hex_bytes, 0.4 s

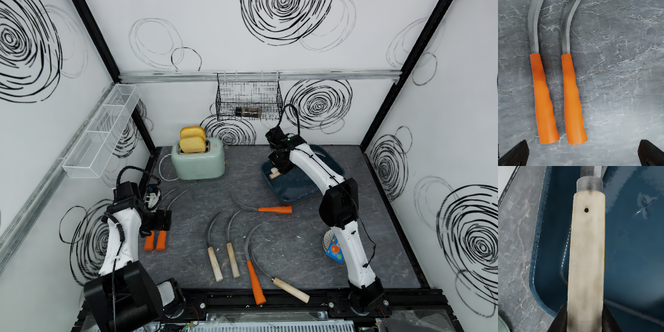R 137 749 633, 5 90 43, 64 30 -71, 25. L -337 756 366, 0 94 33, 100 -1 2, 88. Camera 883, 0 76 65, 100 0 0

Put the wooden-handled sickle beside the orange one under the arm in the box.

8867DF82B7F281184DFFF80080080080080080000F
